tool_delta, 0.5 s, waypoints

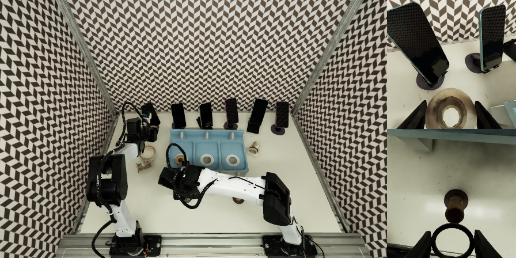R -41 786 296, -10 96 25, 99 8 9, 48. L -224 766 623, 21 52 83, 97 -3 -22, 56. Camera 892, -1 78 63, 100 1 0

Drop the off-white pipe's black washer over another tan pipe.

R506503504497503499485 L495489506505499500483
